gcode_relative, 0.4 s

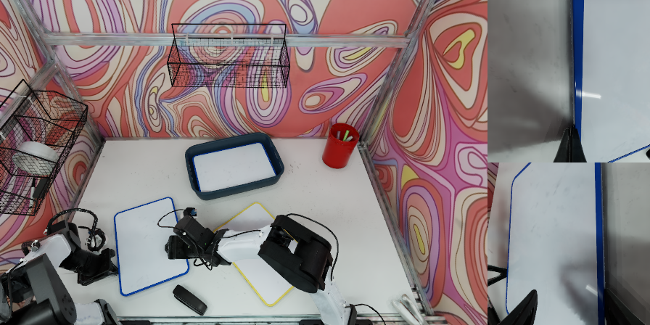R 236 158 32, 30 65 -70, 28 -76 -58, 64. L 166 341 13, 11 -29 -95, 29 -90 31, 0. Camera -140 -53 883, 65 0 -76, 0 -100 0

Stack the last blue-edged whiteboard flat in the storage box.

T1 G91 G1 X3.4 Y-15.6 Z-5.7 A8.7 B4.3 C0.7 S63.6
T2 G91 G1 X0.1 Y4.4 Z0.1 A1.5 B-0.1 C0.1 S0.0
